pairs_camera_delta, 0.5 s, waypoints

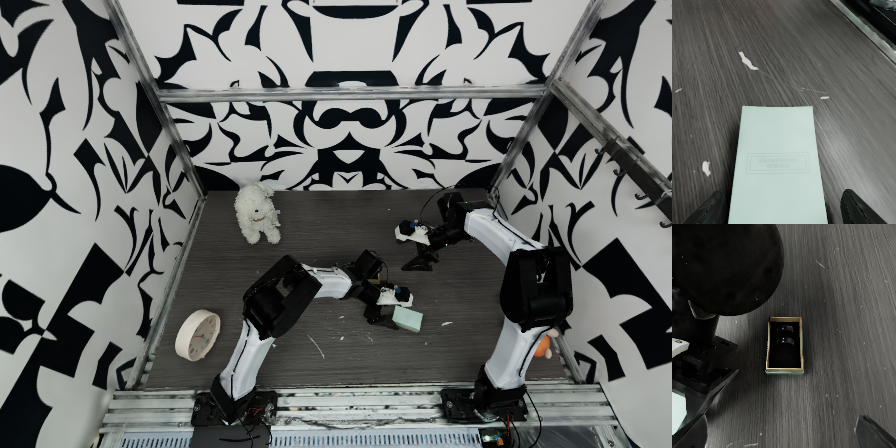R 194 87 890, -74 43 52, -2 -78 63, 90. L 178 264 893, 77 59 25, -36 71 -61, 68. Camera 886, 0 -63 -78

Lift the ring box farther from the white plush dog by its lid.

R: position x=+0 y=+0 z=+0 rotation rx=+0.0 ry=+0.1 rz=-0.1 grip=+1 | L: position x=+7 y=+1 z=+5 rotation rx=+0.2 ry=-0.4 rz=-1.1 grip=-10
